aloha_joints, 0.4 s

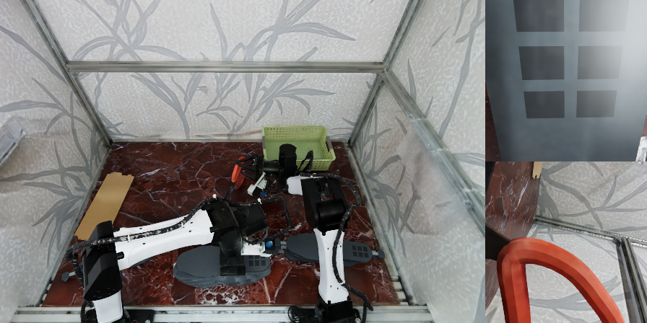R joints 11 132 80 40 -71 -113, 485 -53 134, 15 99 -6, -20 9 98, 56. L joints -65 107 93 -70 1 24, 148 -40 125, 0 -10 -99, -100 0 0, 86. Camera -124 -59 888, 64 0 -76, 0 -100 0
[-1.140, 1.874, 1.615, -1.214, 0.023, 0.415, 0.91, 0.192, 2.301, 1.399, 0.692, -1.235, -1.977, 0.60]

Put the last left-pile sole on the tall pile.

[-1.089, 1.765, 1.612, -1.344, 0.018, 0.424, 0.92, 0.193, 2.298, 1.404, 0.703, -1.244, -1.976, 0.16]
